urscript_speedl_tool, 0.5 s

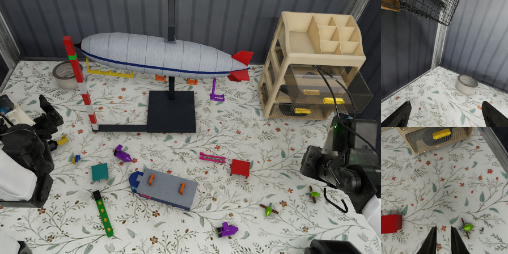R 323 567 364, 11 76 64, 95 10 -28, 15. L -384 544 484, -47 -3 88, 87 -19 46, 88. Camera 696, 4 78 63, 100 -5 0

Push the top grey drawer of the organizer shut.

speedl(in_tool([0.129, 0.052, 0.006, 0.13, 0.62, -0.23]), a=5) # right
rq_move(215) # right
speedl(in_tool([0.000, 0.000, 0.000, 0.00, 0.00, 0.00]), a=5) # left
rq_move(0) # left
